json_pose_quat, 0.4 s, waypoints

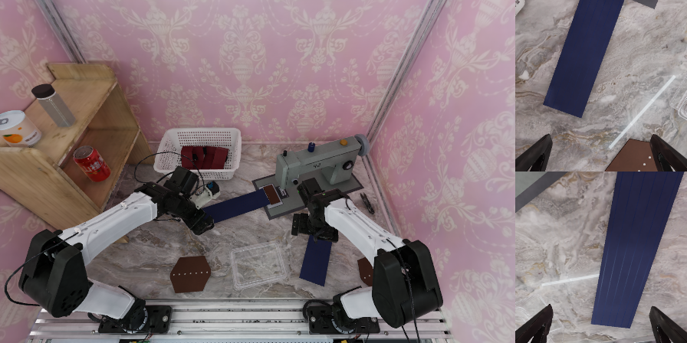R 233 -234 98, 12 -3 -99, -19 -98 1, 94. L 281 131 131, 26 -31 -91, -75 -66 1, 94. Camera -128 -55 867, 63 0 -77, 0 -100 0
{"right": {"position": [0.233, -0.234, 0.098], "rotation": [0.011, 0.994, -0.095, 0.060], "gripper": 0.094}, "left": {"position": [0.281, 0.131, 0.131], "rotation": [0.088, 0.892, -0.402, 0.187], "gripper": 0.094}}

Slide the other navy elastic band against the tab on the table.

{"right": {"position": [0.278, -0.269, 0.091], "rotation": [0.005, 0.990, -0.128, 0.065], "gripper": 0.095}, "left": {"gripper": 0.095}}
